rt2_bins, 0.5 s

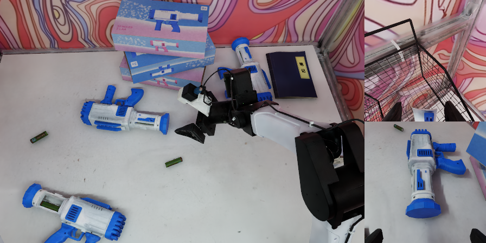R 431 -42 90, 22 84 -50, 97 -24 3, 92. L 527 496 377, 51 77 -39, 83 -56 -1, 47. Camera 20 -17 795, 49 -3 -87, -3 -100 2

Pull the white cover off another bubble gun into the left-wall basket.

0 134 131 116 133 128 131 1 130 128 128 127 127 126 123
